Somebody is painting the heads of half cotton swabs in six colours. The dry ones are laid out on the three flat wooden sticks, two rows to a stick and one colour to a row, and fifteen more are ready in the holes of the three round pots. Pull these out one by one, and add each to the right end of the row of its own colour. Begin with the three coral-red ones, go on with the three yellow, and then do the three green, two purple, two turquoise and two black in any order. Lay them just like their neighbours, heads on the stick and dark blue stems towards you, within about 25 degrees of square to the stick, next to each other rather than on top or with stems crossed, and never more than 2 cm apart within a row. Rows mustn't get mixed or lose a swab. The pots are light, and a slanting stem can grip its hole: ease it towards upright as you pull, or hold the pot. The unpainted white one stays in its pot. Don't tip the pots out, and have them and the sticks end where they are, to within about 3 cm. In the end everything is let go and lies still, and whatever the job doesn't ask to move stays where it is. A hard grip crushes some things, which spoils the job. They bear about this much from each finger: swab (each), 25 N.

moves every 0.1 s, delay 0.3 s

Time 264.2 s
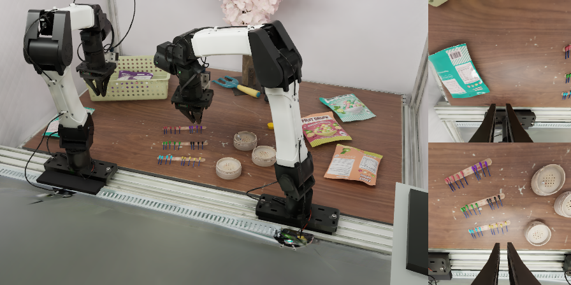C535 R486681534509597523595499468013 L413678573501600503594500467015

done
